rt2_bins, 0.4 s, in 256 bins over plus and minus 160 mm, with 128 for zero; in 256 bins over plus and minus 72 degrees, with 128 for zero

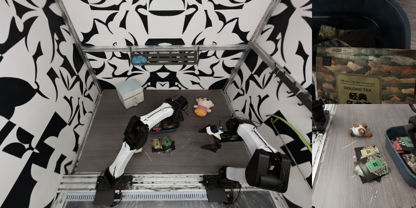R 183 -189 185, 7 91 -40, 100 -8 0, 86. L 359 -48 100, 24 -8 -97, 12 -99 11, 80. Camera -124 71 883, 63 -1 -78, -1 -100 0

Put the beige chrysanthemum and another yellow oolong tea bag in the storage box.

0 128 128 128 128 128 128 0 128 128 123 128 128 128 25
